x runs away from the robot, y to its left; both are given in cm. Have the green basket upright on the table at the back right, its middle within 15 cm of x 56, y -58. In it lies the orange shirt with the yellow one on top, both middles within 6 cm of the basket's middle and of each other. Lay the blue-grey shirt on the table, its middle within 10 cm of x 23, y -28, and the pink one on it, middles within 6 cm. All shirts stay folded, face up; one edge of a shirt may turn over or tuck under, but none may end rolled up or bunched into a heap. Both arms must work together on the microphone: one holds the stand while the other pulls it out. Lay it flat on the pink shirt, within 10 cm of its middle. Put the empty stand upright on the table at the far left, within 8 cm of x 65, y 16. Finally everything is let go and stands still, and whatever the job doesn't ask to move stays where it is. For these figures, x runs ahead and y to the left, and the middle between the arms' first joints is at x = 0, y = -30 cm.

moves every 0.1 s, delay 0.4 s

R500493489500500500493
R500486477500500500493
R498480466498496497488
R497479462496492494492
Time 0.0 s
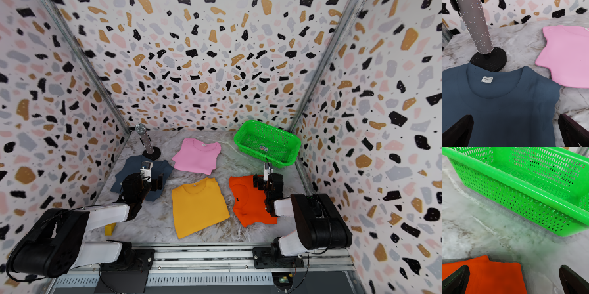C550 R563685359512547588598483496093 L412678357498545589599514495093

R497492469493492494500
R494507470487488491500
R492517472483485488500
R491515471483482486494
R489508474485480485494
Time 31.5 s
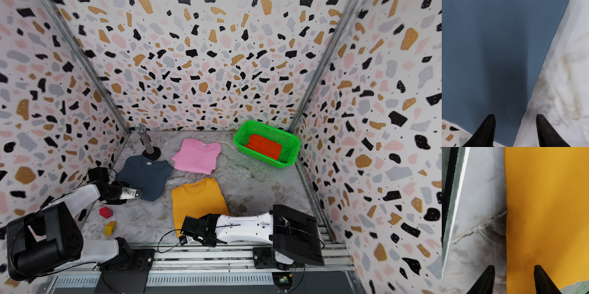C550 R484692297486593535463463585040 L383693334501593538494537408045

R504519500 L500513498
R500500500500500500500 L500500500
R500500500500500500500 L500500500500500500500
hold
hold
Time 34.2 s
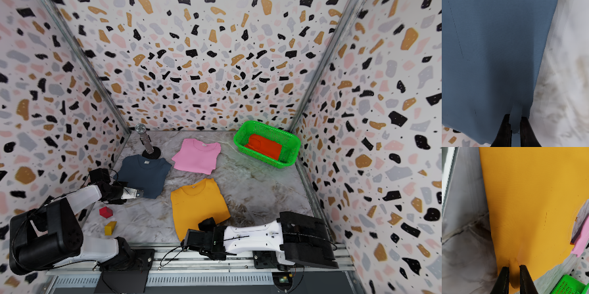C550 R484688298477579556465439571009 L383695337502591541493541409010

R493447522532503516492 L501508492496498500491
R492444521532503517492 L501508492496498500491
R491440521532504518492 L500508492496498500491
R492433521531504520492 L500508492496498500491
R493426521531504521492 L501508492496498500491
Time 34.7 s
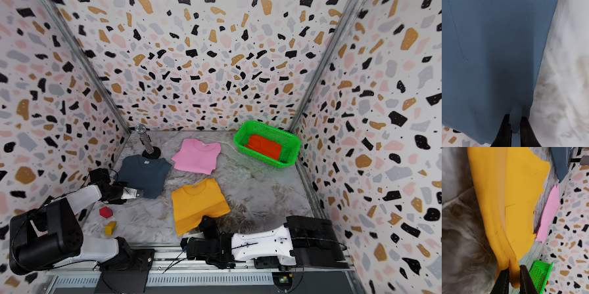C550 R483678303468556577472417548009 L383695337502591541493541409010

R498415523528505521492 L501508492496498500491
R500427519520506518492 L501508492496498500491
R505422521518506517492 L500508492496498500491
R511418522515505515492 L500508492496498500491
R511432519511505514492 L501508492496498500491
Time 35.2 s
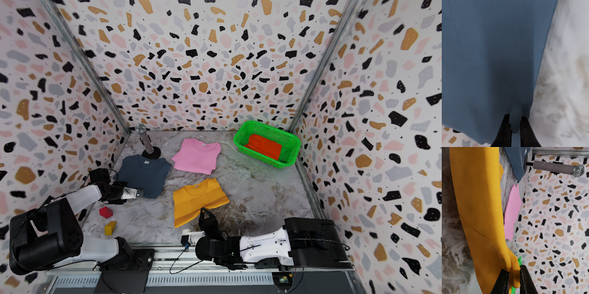C550 R481666308459524588480403517009 L383695337502591541493541409010

R512428519510503513492 L501508492496498500491
R513426522507502510492 L501508492496498500491
R517417528505501509492 L501508492496498500491
R514430520504501509492 L501508492496498500491
R513436519503499507492 L500508492496498500491
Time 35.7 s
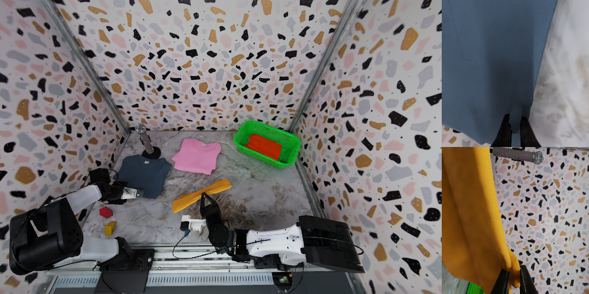C550 R484646315460504592490400500009 L383695337502591541492541409010

R513443521502499502492 L500508492496498500491
R525440532501503502492 L501508492496498500491
R537433536502507506492 L501508492496498500491
R539448533503510507492 L500508492496498500491
R537466529502511506492 L500508492496498500491
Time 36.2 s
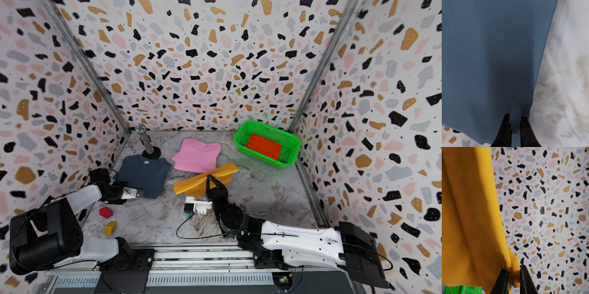C550 R489625324462499592495400497009 L383695337502591541492541409010

R535477527502512505492 L501508492496498500491
R525475518503509507492 L501508492496498500491
R527469519505510509492 L501508492496498500491
R530467522507512510492 L500508492496498500491
R536466527507515510492 L500508492496498500491
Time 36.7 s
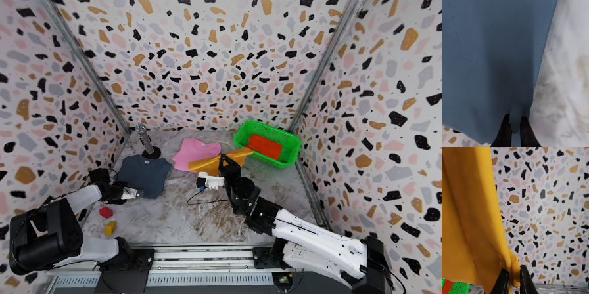C550 R503615339474502597492400500009 L383695337502591541492541409010

R529465520508512510492 L501508492496498500491
R528463520509512510492 L501508492496498500491
R531462522509513510492 L501508492496498500491
R537462527510516510492 L501508492496498500491
R530462520510513510492 L500508492496498500491
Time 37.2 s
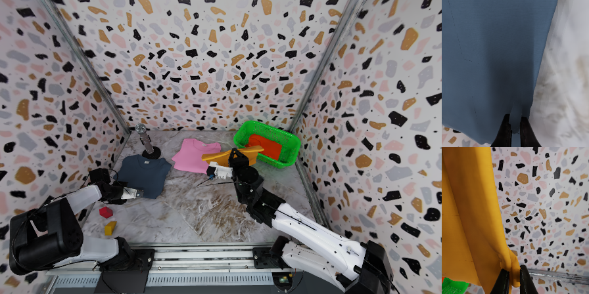C550 R514617348489506599489401505009 L383695337502591541492541409010

R529461519511513510492 L500508492496498500491
R532459522512514510492 L501508492496498500491
R538458527513517509492 L501508492496498500491
R532459520513514509492 L501508492496498500491
R531459519514514509492 L500508492496498500491
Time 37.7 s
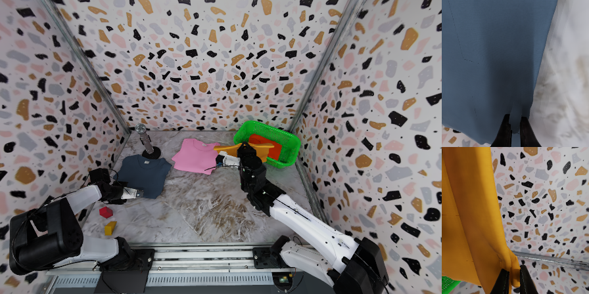C550 R525619357504508600489401509009 L383695337502591541492541409010

R534457521514515508492 L500508492496498500491
R539456526515517508492 L501508492496498500491
R533458519514515508492 L501508492496498500491
R531459518514514507492 L501508492496498500491
R531458518515514507492 L500508492496498500491
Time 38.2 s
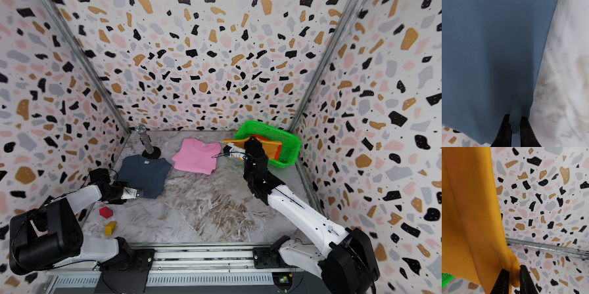C550 R536619367519510598490401512009 L383695337502591541492541409010

R532459520515515506492 L500508492496498500491
R531461517515515506492 L501508492496498500491
R524461511514512506492 L501508492496498500491
R520459508515510505492 L501508492496498500491
R519459507515509505492 L500508492496498500491
